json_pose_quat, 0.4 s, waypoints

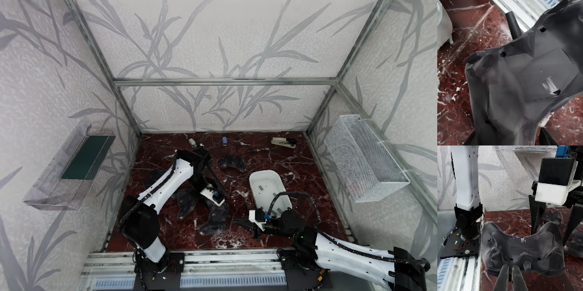R 106 -10 215, 18 98 -8, 98 -18 1, 2. L 199 88 176, -35 -40 -85, -74 67 -2, 52. Camera -82 64 912, 62 -2 -79, -2 -100 0
{"right": {"position": [0.106, -0.010, 0.215], "rotation": [0.431, -0.562, -0.474, -0.523], "gripper": 0.002}, "left": {"position": [0.199, 0.088, 0.176], "rotation": [0.251, 0.385, -0.880, 0.120], "gripper": 0.052}}

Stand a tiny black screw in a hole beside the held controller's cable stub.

{"right": {"position": [0.114, 0.008, 0.233], "rotation": [0.436, -0.541, -0.460, -0.554], "gripper": 0.000}, "left": {"rotation": [0.251, 0.384, -0.880, 0.119], "gripper": 0.011}}
